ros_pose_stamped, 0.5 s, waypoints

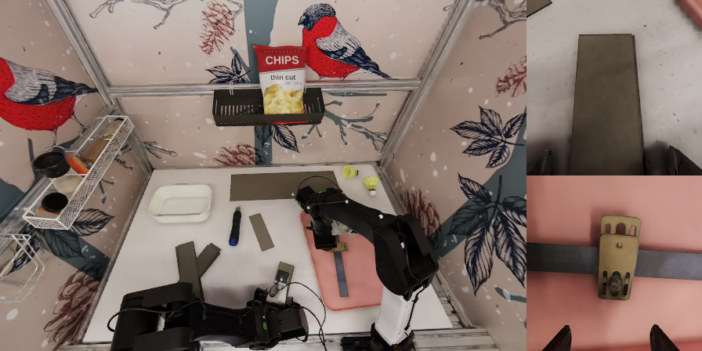R 312 -205 58, 2 -27 -96, -100 3 -3, 57. L 145 -30 14, 63 -24 -74, -36 -93 0, 83. Camera -62 18 811, 68 -1 -73, -2 -100 -1
right_pose: {position: {x: 0.3118, y: -0.2052, z: 0.0578}, orientation: {x: 0.690, y: -0.711, z: 0.105, w: 0.089}}
right_gripper: {position: 0.0565}
left_pose: {position: {x: 0.1451, y: -0.0299, z: 0.0135}, orientation: {x: 0.916, y: -0.172, z: 0.356, w: 0.066}}
left_gripper: {position: 0.0833}

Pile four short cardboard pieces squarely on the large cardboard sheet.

right_pose: {position: {x: 0.3094, y: -0.2191, z: 0.0649}, orientation: {x: 0.681, y: -0.715, z: 0.119, w: 0.105}}
right_gripper: {position: 0.0573}
left_pose: {position: {x: 0.1431, y: -0.0290, z: 0.0106}, orientation: {x: 0.918, y: -0.174, z: 0.350, w: 0.064}}
left_gripper: {position: 0.0839}
